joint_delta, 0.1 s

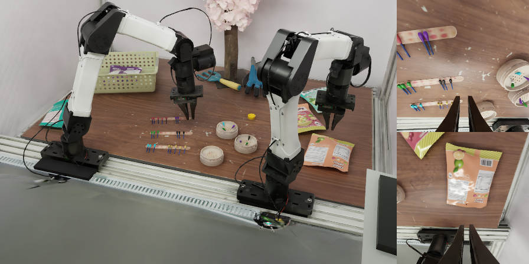R joints -29 79 65 -74 -1 -30, 204 -415 139, 4 1 -100, 1 -100 -1, 11. L joints -48 110 82 -56 6 -62, 242 18 68, -3 -13 -99, 26 -96 12, 13. Camera -916 -390 828, 79 26 -56, 31 -95 0

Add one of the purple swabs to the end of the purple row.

R500500500500500500501 L469566643430487749501
